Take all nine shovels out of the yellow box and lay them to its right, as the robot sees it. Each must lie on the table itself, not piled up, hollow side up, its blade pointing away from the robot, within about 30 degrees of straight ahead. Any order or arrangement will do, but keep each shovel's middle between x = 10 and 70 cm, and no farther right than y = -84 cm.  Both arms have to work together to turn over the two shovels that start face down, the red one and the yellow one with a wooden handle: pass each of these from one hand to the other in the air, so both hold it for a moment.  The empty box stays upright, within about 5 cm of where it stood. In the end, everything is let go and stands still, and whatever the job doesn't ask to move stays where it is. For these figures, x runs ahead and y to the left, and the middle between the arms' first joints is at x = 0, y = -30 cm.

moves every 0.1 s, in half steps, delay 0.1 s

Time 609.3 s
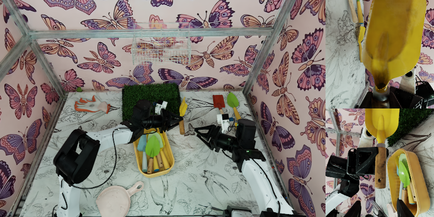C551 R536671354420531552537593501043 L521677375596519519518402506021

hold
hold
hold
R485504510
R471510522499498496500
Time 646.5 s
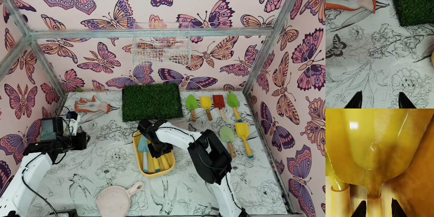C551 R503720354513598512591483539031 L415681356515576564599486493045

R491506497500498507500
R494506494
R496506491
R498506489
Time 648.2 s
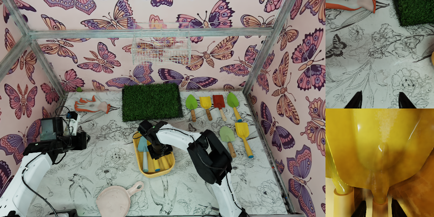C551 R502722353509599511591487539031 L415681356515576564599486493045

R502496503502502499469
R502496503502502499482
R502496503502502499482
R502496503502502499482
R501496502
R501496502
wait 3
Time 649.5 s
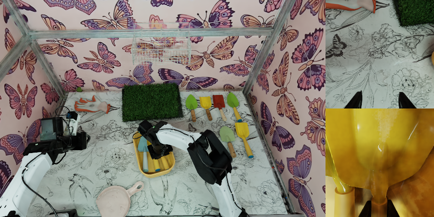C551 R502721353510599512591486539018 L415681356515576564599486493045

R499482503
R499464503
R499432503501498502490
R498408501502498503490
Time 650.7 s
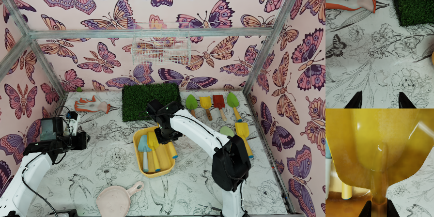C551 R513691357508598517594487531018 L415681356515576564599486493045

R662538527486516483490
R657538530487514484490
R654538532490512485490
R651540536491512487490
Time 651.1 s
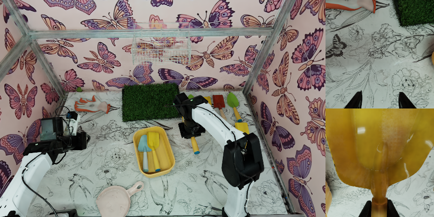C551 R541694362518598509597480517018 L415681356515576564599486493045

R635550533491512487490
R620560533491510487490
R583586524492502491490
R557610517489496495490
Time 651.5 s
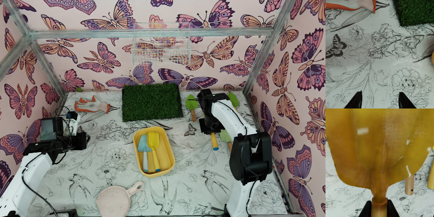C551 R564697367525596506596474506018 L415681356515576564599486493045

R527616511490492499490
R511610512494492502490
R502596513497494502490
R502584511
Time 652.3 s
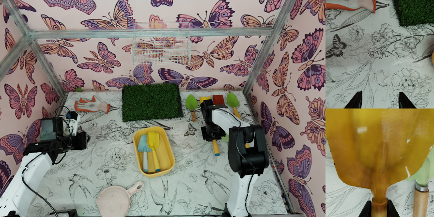C551 R568715369527596505596473508018 L415681356515576564599486493045

R506540494494498502490
R504540492493498500490
R506538491491498501490
R506536491491498501490
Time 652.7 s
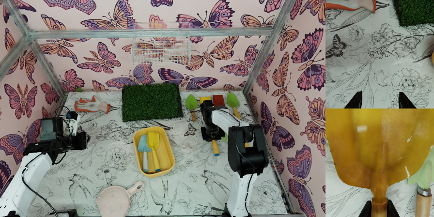C551 R568717370527596506596473508018 L415681356515576564599486493045

R506532491491498501490
R503522493
R498510497
R496502501
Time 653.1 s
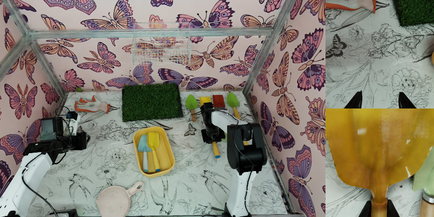C551 R569721369527596503596472509018 L415681356515576564599486493045

R496500501
hold
hold
hold
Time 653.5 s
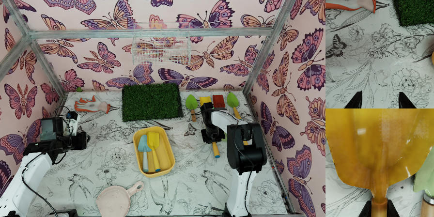C551 R569721369527596503596473510018 L415681356515576564599486493045

hold
hold
R500500500500500500514
R500500500500500500514
R500500500500500500513
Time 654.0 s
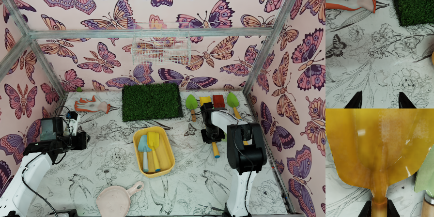C551 R569721369526596503596473510025 L415681356515576564599486493045

hold
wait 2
R500482500
R500466500
R497430499
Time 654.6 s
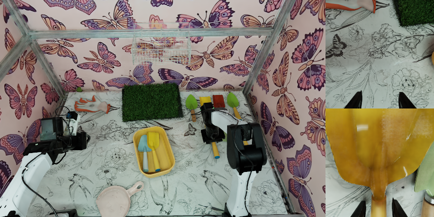C551 R569721368527596502596473510032 L415681356515576564599486493045

R497400502
R471380496504500502500
R448372487503498505500
R402390472503494515500
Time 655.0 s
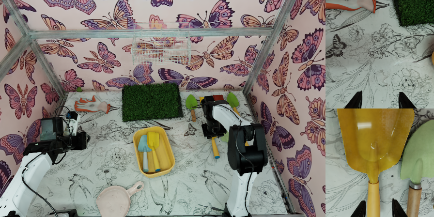C551 R567710371526596503596473510032 L415681356515576564599486493045

R368412460502490525500
R349436454501490531500
R341446456502492532500
R339452463503494534500
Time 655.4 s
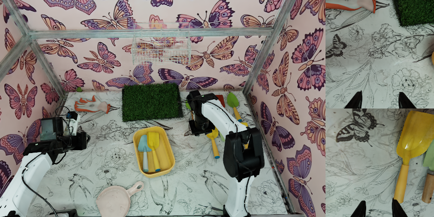C551 R547699367516599505597483518032 L415681356515576564599486493045

R338454469506496534500
R344466471505496533500
R351480474504498531500
R367498478502500525500
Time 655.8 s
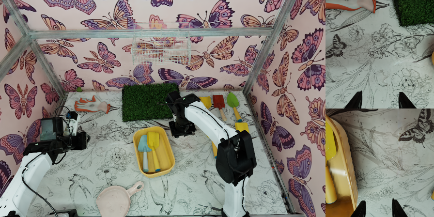C551 R521694362501600508597497526032 L415681356515576564599486493045

R379512484500500522500
R399514493502502518500
R412510498504502517500
R435504503504504514500
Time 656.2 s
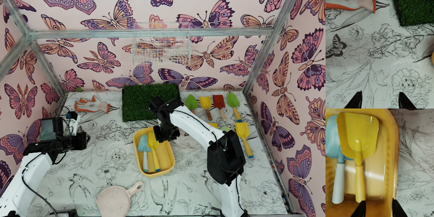C551 R504697358493600506596505528032 L415681356515576564599486493045

R448500505506504513500
R467496508504504509500
R477494508504502507500
R483494507504502507500
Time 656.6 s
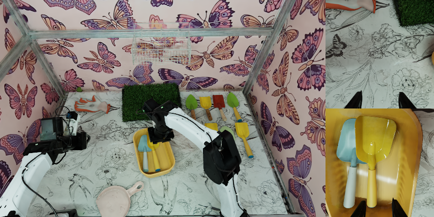C551 R498698357490599507596508528032 L415681356515576564599486493045

R484494506503502505500
R483494504503502505500
R485494503
R488494503
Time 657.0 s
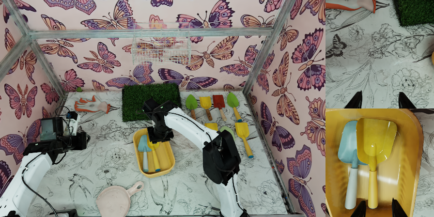C551 R498698358489599507596508527032 L415681356515576564599486493045

R491494504
R495496503
hold
hold
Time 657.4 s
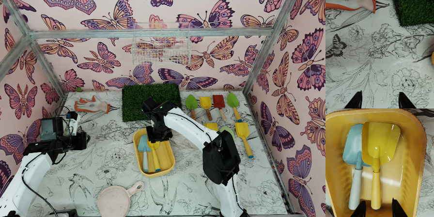C551 R496697358488599509596509527032 L415681356515576564599486493045

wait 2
R494516494500500493500
R487532487502500484500
R485546484503502479500
R487552484503504476500
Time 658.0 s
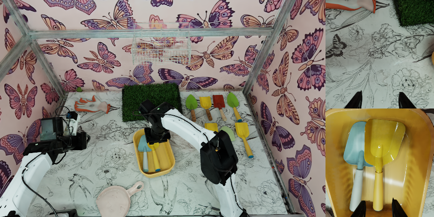C551 R494700357490599508596507528032 L415681356515576564599486493045

R497558495505506482500
R504566502507506488500
R509566506507506493500
R512566504506504494500
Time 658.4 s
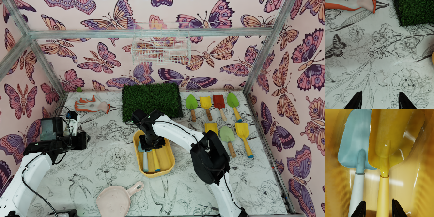C551 R491709354497600508596500527032 L415681356515576564599486493045

R509558506504502495500
R508554504
R508548504
R511544502
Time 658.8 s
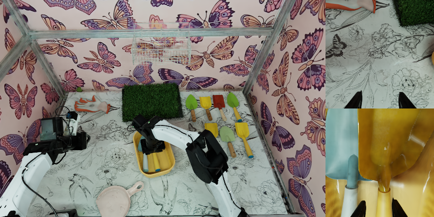C551 R491717354498600509596500526032 L415681356515576564599486493045

R511530502
R513520501
R513512498
R515512497
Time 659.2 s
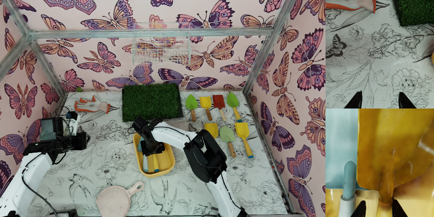C551 R491720355497599510597500526032 L415681356515576564599486493045

R517512496501502494500
R517512496500502493500
R514508496
R509500499
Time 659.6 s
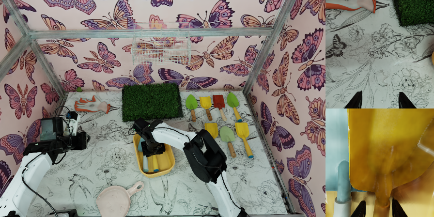C551 R492721355498600510597499526032 L415681356515576564599486493045

R506500498
R504500499
hold
hold
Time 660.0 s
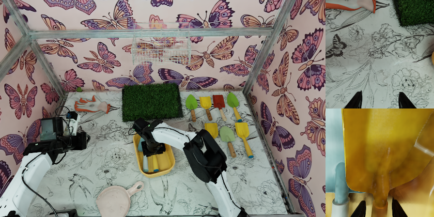C551 R492721355499599511597498525032 L415681356515576564599486493045

R502500499500500500468
R502500499500500500468
R502502499500500500482
R502500499500500500482
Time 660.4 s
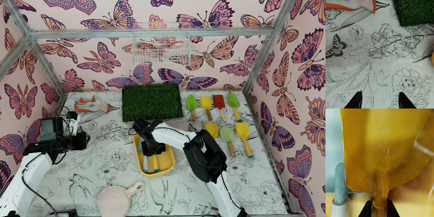C551 R492721355500599511597498525018 L415681356515576564599486493045

R502500499500498500482
hold
R502482499
R501464497
R502428499501500502490
R500392500
R493358507508500509490
R491334508513500513490
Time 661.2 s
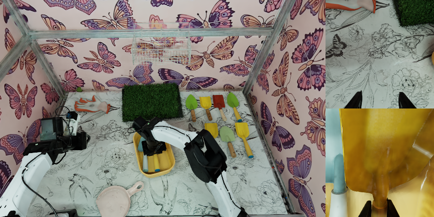C551 R493717354502600508597496525018 L415681356515576564599486493045

R511346498512500514490
R527366490509500511490
R572406471504502499490
R605432464500502493490
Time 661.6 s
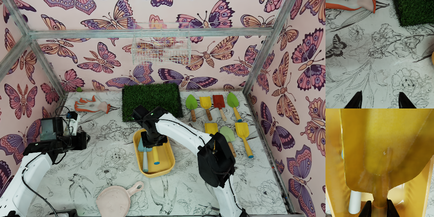C551 R494698354497599514597499525018 L415681356515576564599486493045

R645460454498504487490
R662476455499504484490
R664486454502502484490
R659490457503500486490
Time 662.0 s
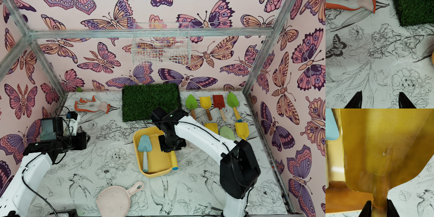C551 R517695345506599509597492521018 L415681356515576564599486493045

R654492460503498486490
R653492463504498485490
R653496463504496485490
R654498460503494483490
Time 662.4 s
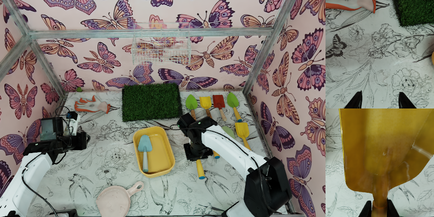C551 R544696336515599506597484517018 L415681356515576564599486493045

R655498459502494482490
R654500460502492482490
R655502462501490480490
R655504462501488480490
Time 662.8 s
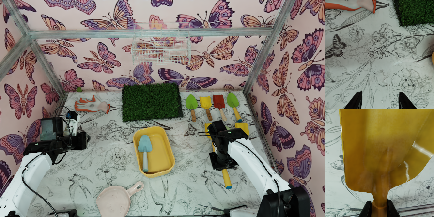C551 R570698326523597503596477512018 L415681356515576564599486493045

R642512468500486478490
R632520475500484478490
R599538490501482483490
R576552502505482489490
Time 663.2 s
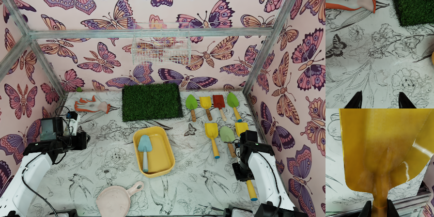C551 R593703316531595497595470511018 L415681356515576564599486493045

R545558518509482492490
R528558527510484493490
R517548532511488495490
R515536533513494494490
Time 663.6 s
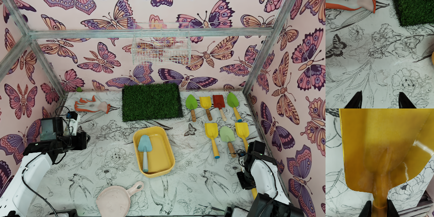C551 R599715313533594496593469517018 L415681356515576564599486493045

R513524534514496496490
R513520530514498496490
R510508527511498495490
R508500523509498496490
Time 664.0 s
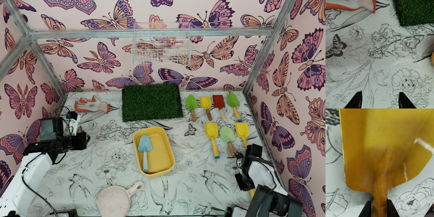C551 R599721315534594499593467518018 L415681356515576564599486493045

R509494521508498497490
R508494516506498498490
R507494514506498498490
R506494513
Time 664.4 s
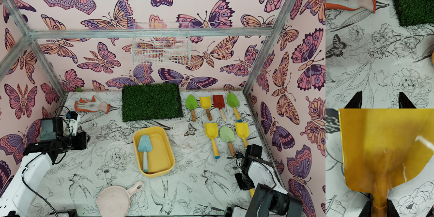C551 R600721316534594500592466517018 L415681356515576564599486493045

R503494512
R502494511
R503494508
R502494506
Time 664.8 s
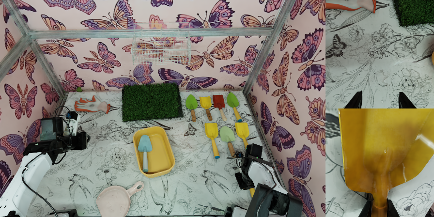C551 R600721317535594501592465518018 L415681356515576564599486493045

R502496506
R502496506
R502496506
R501496504
R501496504
R502496503
R501496502
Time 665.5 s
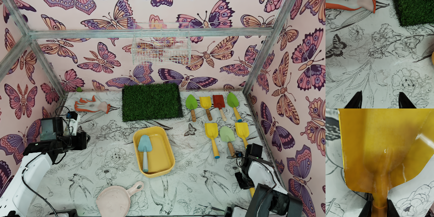C551 R600721317535594502592465518018 L415681356515576564599486493045

hold
hold
hold
hold
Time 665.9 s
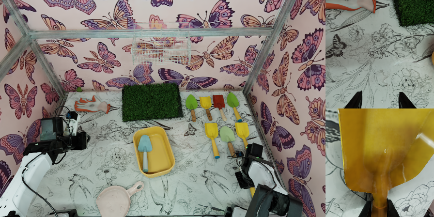C551 R600721318535594503592465518018 L415681356515576564599486493045

hold
R499500498498500501514
R499500498498500501514
R499500498498500501513
R498504497
R498504494
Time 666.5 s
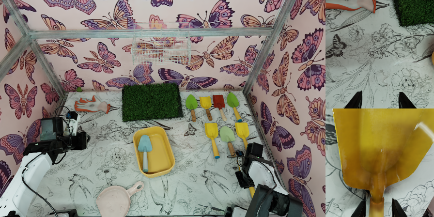C551 R601720318535594503592465517031 L415681356515576564599486493045

R497504495
R498486497
R498468497
R497430499
R494404499
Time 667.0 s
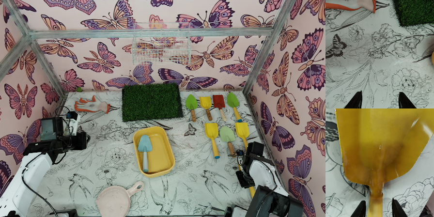C551 R601717318535594503592465518032 L415681356515576564599486493045

R464398504498500504500
R433408504494502509500
R384438510492504520500
R357460513489508527500
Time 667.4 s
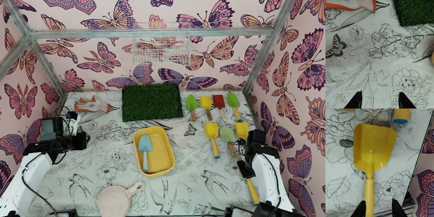C551 R596700324535593508592464519032 L415681356515576564599486493045

R342482516489514531500
R339492521489520531500
R339494525493522529500
R340492534496524529500
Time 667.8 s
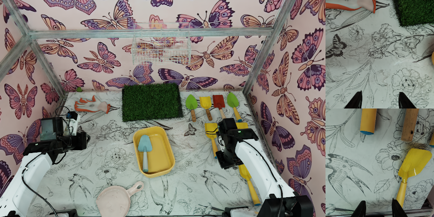C551 R570695331521598507595478523032 L415681356515576564599486493045

R339490540497522528500
R340490541497522528500
R337490543497520528500
R337492543497518528500
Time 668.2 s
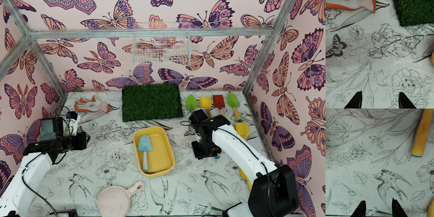C551 R544693338507600506598492519032 L415681356515576564599486493045

R335494545499516527500
R335494547500514529500
R337502548499514527500
R342508547499512527500
